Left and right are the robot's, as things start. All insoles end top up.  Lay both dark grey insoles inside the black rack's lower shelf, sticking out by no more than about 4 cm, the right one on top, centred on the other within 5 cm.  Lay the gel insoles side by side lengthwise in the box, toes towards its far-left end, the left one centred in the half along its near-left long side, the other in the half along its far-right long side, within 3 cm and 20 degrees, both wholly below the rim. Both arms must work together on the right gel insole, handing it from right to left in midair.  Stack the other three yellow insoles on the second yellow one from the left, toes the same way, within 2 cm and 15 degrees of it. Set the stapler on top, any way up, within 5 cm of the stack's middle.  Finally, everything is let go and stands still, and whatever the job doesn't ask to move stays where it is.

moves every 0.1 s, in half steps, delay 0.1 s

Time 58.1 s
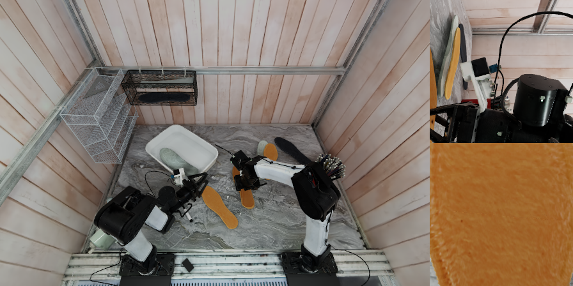C551 R534719360498598518599499515060 L491684355574500567499400501055

R505510496500502500512
R505510496
R505508496
R504506498
R503480499
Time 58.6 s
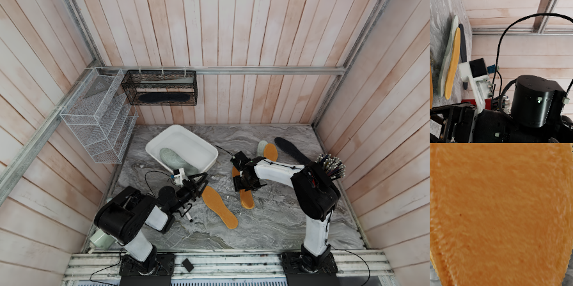C551 R534720360498598518599499515072 L491684355574500567499400501055

R500456500
R512422508500498500500
R521390516
R543398530505492503500
R567420536503488502500
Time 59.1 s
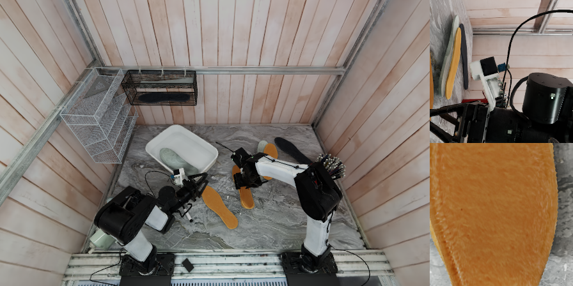C551 R536713361499598518599498515072 L491685355574501567500400502055

R581452533500484500500
R581470533498480499505
R572470537502476501505
R569468540503474502500
R541468529505476503500
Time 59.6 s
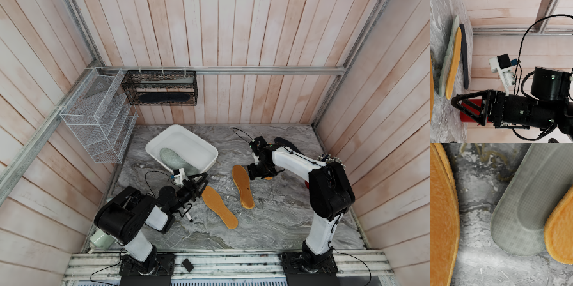C551 R554709370499599517598498519077 L491685355574501567500400501055

R541468532505476503500
R547470535505476503500
R560470544505476503500
R548476536503482502500
R548484533502480501505
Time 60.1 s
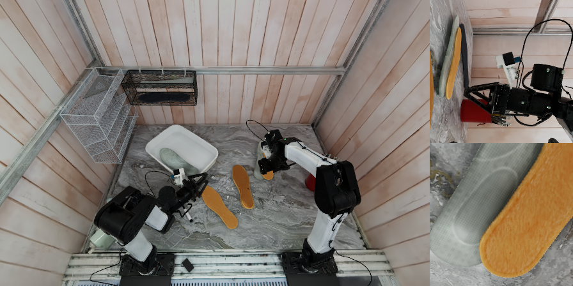C551 R566706376497598519596498526077 L491685355574501567500400501055

R547490530499478502505
R560490536499476502500
R548490529499482502500
R548488529499480502500
R547488530499478502500
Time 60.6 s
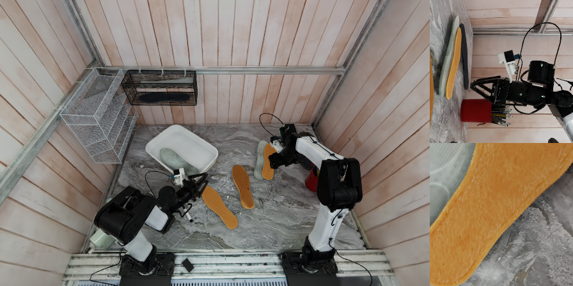C551 R579705383497598519594497533081 L491685355574501567500400501055

R558488540500476504500
R546490528500482504500
R549490524498482503505
R548490526498480503505
R557488537500476504500
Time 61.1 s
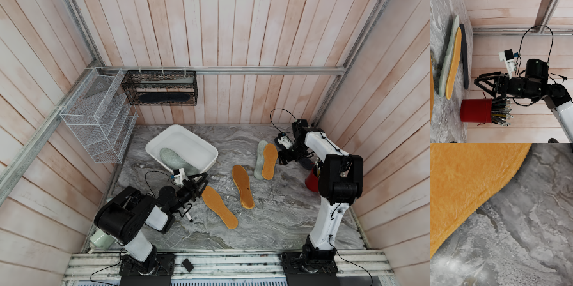C551 R589705390495598519592497540085 L491685355574501567500400501055

R543492525500482504500
R548492522498482503500
R547492523498480503500
R552490534498478503500
R542492523498482503500
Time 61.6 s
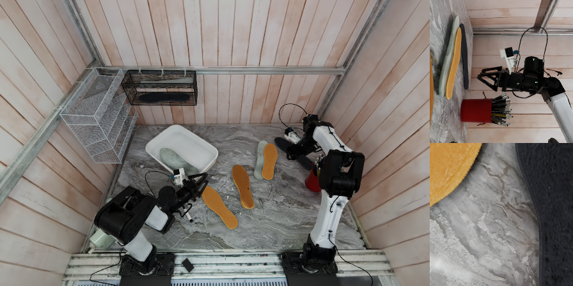C551 R601704398494598520588496547086 L491685355574501567500400501055

R537494512497484505505
R524494506494484506505
R520494510496484507500
R515496510496486507500
R515496503496488507500
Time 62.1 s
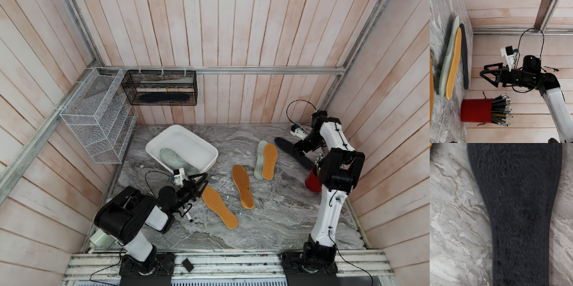C551 R611704403493598520585495553090 L491685355574501567500400501055

R513496499496490507500
R508496498497490505500
R506496499497492505500
R506496502498492506500
R508496503498492506500
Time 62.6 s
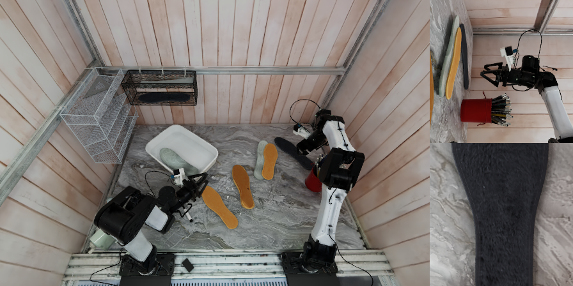C551 R614704405493598519583495555090 L491685355574501567500400501055

R504496500497494508500
R499496497497494508500
R492496495496496507500
R488496492497496505500
R490496493498496506500
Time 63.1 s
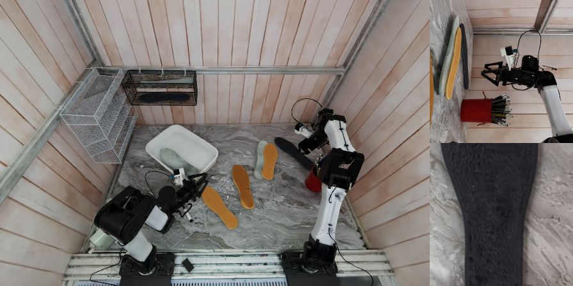C551 R617704406492598519582495556090 L491685355574501567500400501055

R492498495498496506500
R492498495498496506500
R495498497
hold
hold
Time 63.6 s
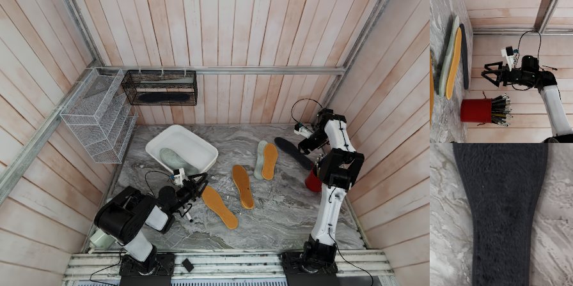C551 R615703405489598518581498558090 L491685355574501567500400501055

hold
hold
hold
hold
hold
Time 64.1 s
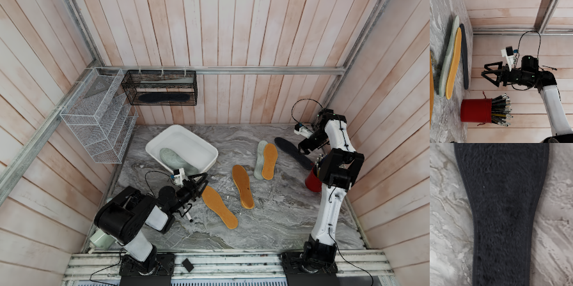C551 R615703405489598518581498558090 L491685355574501567500400501055

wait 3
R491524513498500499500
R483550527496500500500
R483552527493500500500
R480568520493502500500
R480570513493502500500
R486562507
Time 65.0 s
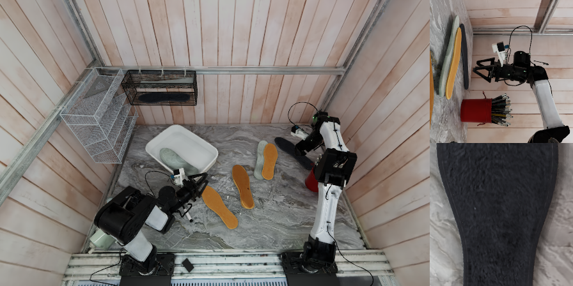C551 R614713409488598515581501559090 L491685355574501567500400501055

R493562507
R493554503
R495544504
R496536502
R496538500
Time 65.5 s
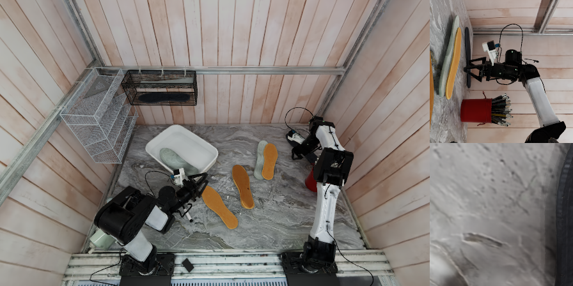C551 R613720409487598513581502559090 L491685355574501567500400501055

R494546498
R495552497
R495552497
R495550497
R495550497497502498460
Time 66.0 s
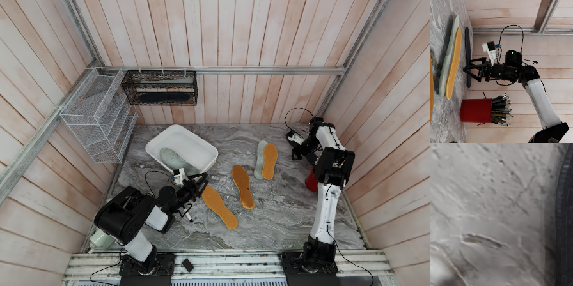C551 R613721409488598516581501559090 L491685355574501567500400501055

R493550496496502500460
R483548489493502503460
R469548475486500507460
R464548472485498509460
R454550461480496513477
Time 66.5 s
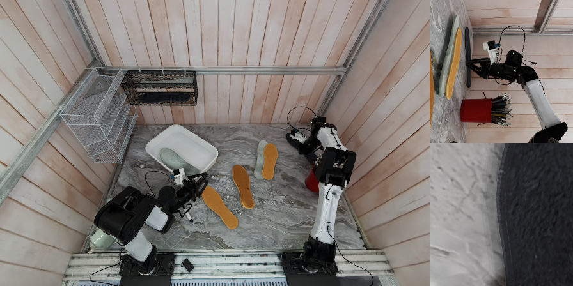C551 R619721414495597525582490556014 L491685355574501567500400501055

R450550456476496515495
R456550457477496514500
R456550457477496514500
R456550457477496514500
R456522462478496512500
R455496466478496512500
R440458468481496511500
R438418481491500506500
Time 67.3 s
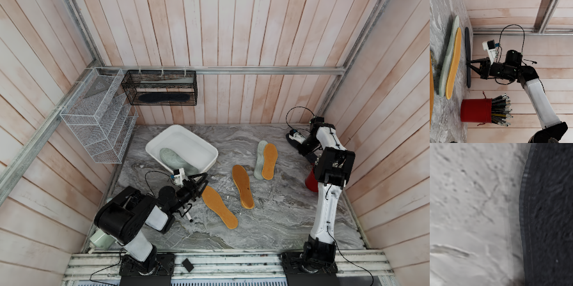C551 R615722411491598519581496558000 L491685355574501567500400501055

R435402494501502503500
R429404499504504500500
R423406498506506499500
R445412505509506497500
R449412498512506496500
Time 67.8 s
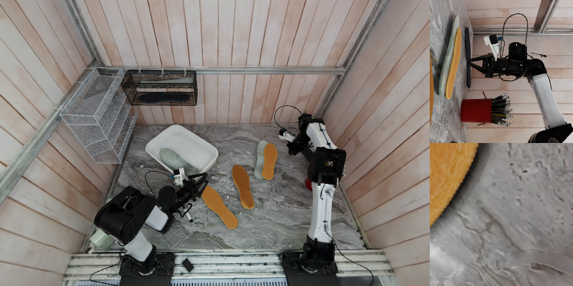C551 R599716408487599509580505560000 L491685355574501567500400501055

R452414490513506494500
R444416480513506494500
R458426492515506495500
R453432491518504495500
R453438488518504495500
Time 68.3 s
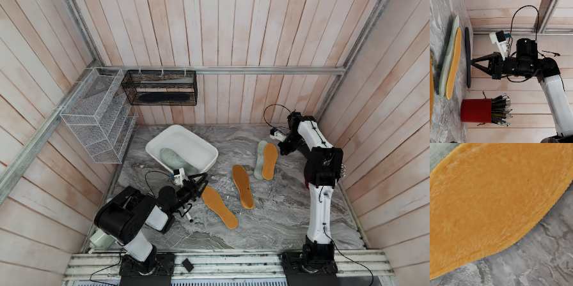C551 R584710402486599507579507561000 L491685355574501567500400501055

R445436479516504494500
R458434492519504493500
R454432494520504494500
R454436490520506494500
R446438480519506496500
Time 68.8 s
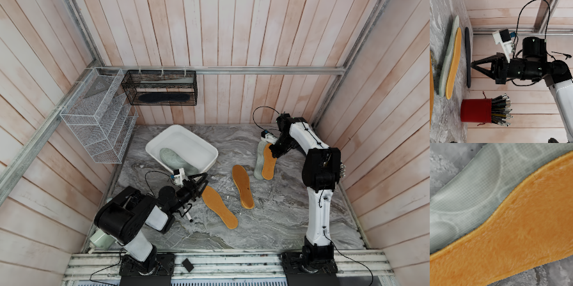C551 R573707395486599505578508562000 L491685355574501567500400501055

R459440490519504496500
R453436491521504497500
R453438491519506496500
R445440479518506495500
R455442488519504496500
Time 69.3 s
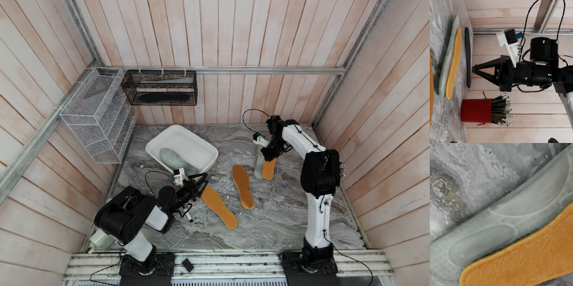C551 R561704388487599505577507563000 L491685355574501567500400501055

R453442484518504498500
R453442484518506498500
R445440479518506498500
R457444486518506498500
R453444484518506498500
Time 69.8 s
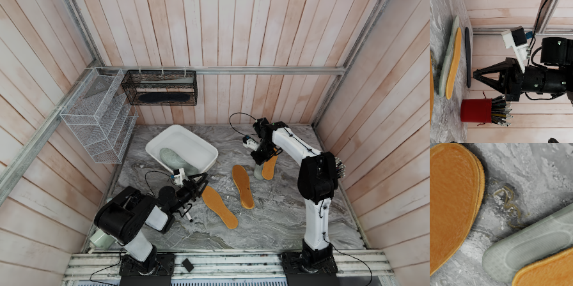C551 R548700381488599506575506566000 L491685355574501567500400501055

R455444481517506499500
R445442474517506499500
R458444480517506499500
R454444480516506501500
R455444478514508500500
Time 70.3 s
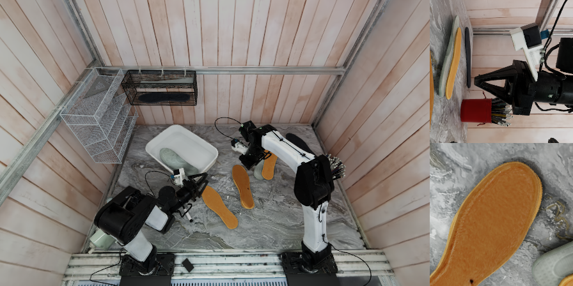C551 R534697374488599507573504568000 L491685355574501567500400501055

R449440476514506500500
R453440484516506501500
R458438492518506502500
R469446497517508504500
R472448499517508504500
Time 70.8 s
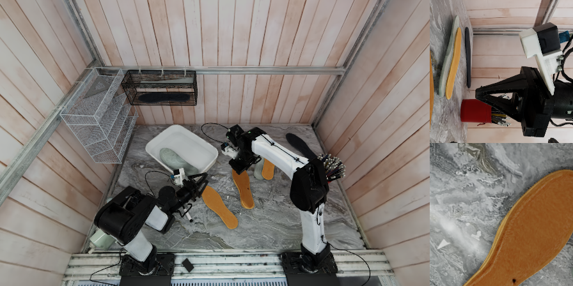C551 R524694367489599506573504568000 L491685355574501567500400501055

R476452501517506504500
R479452503518506502500
R483452508518506502500
R486454510516506501500
R488456511515506503500
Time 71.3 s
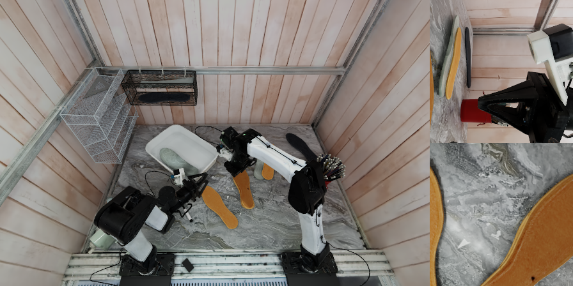C551 R519692363489599507573503568000 L491685355574501567500400501055

R488462511515506503500
R489468510513504501500
R492470512513504501500
R495470516513504501500
R500472519513506501500
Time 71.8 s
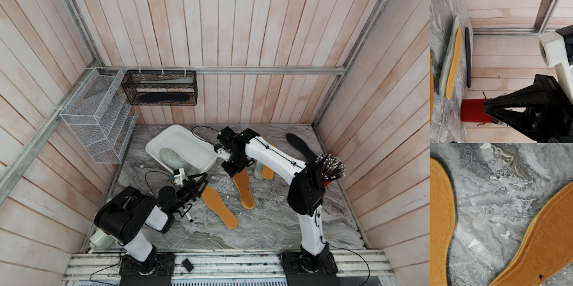C551 R517691362488599507573504568000 L491685355574501567500400501055

R501472520513506501500
R501474520513504501500
R500474522513504501500
R500476519513504501500
R499482513511502502500
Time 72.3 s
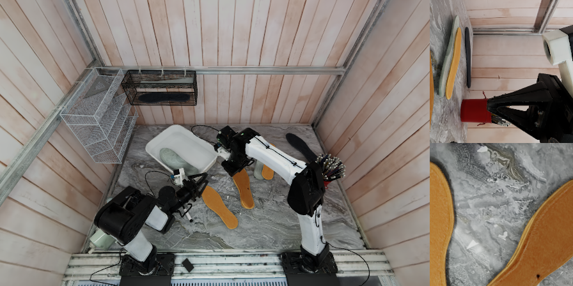C551 R517689363489599509574502567000 L491685355574501567500400501055

R499486509508502503500
R497488505505500503500
R498488503
R497488501
R498488499
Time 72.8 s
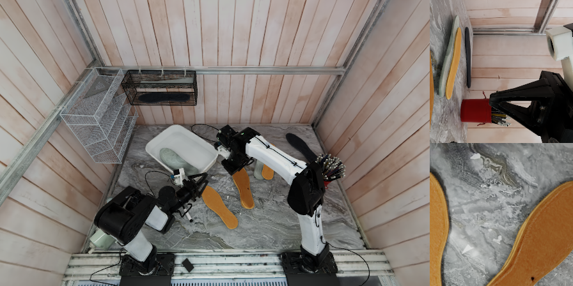C551 R517689364489599512575500567000 L491685355574501567500400501055

R498490499
R498494499
hold
hold
hold
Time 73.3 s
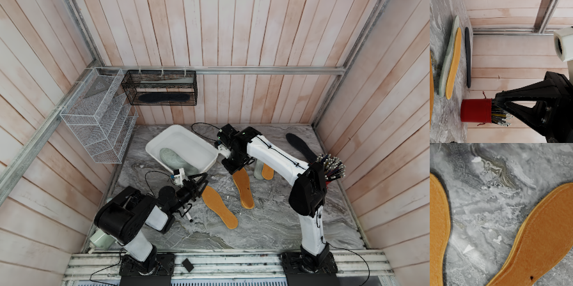C551 R517687364488598514575500567000 L491685355574501567500400501055

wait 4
R501504498
R501504498
R501504498
R503504499
R525506516500502500538
R549508534502504501538
R551508535502504501524
R567508543503504502512
R566502545505502503511
R569500547506502506506
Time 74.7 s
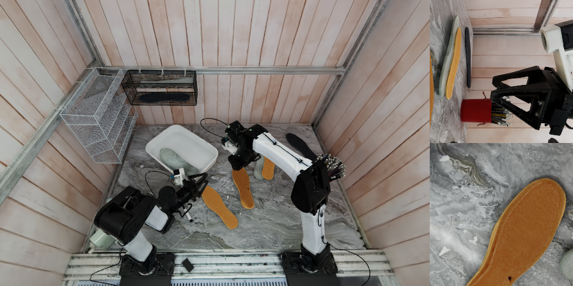C551 R525689370489598514577499564046 L491685355574501567500400501055

R552498538506500506500
R554500538506500506511
R558500540504498505511
R566502545504498505506
R554500538504500505500
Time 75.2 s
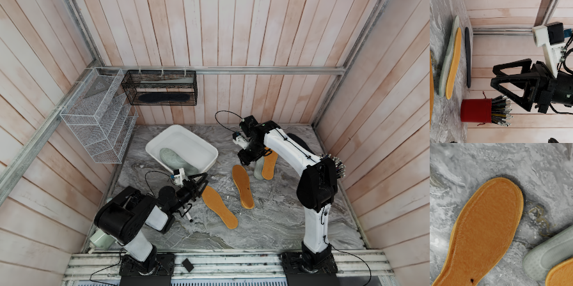C551 R537689379488598517579499561059 L491685355574501567500400501055

R554502542504500505512
R554504545504500505512
R560506551506498506506
R550510544504500505500
R553518546502500504511
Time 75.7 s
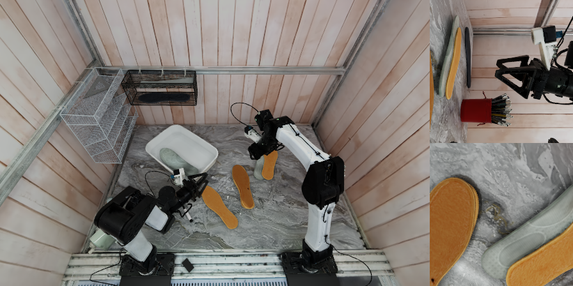C551 R550688387486597521581499558071 L491685355574501567500400501055

R554524549500498504511
R561526556501500506506
R551526543
R556526539500500504508
R559526538500498504508
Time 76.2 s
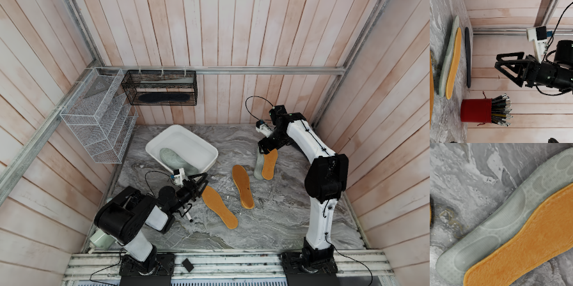C551 R564689396486596524584499555085 L491685355574501567500400501055

R566528545501498506500
R557530534
R563532529500500504500
R564532527500500504500
R571534530500500507500
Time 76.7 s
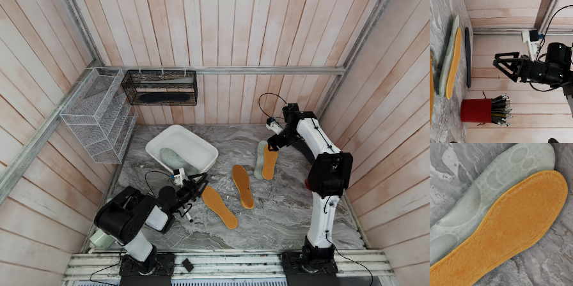C551 R576691401485596525585499553089 L491685355574501567500400501055

R557532525501500506500
R565536521501500506500
R565538518501500506500
R573544519500500507500
R560544515498500506500
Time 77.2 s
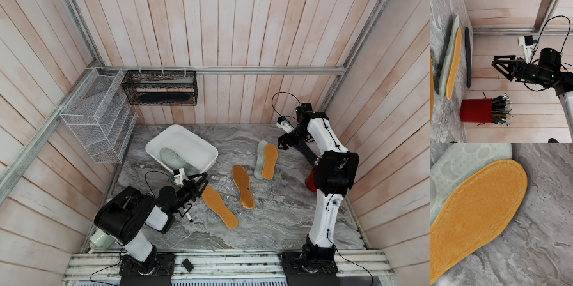C551 R588693405484595528586500551089 L491685355574501567500400501055

R566542516500500507500
R567536517503498507500
R574536522505498508500
R558534516503498507500
R564538515501500506500
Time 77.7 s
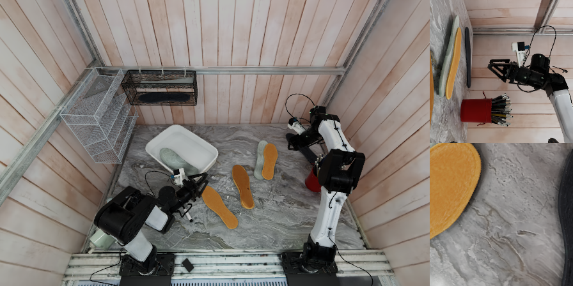C551 R603697407483594530588501548089 L491685355574501567500400501055

R566538516502500508500
R572540518502500508500
R558540509499500509500
R554540501497500508500
R540536500497498508500
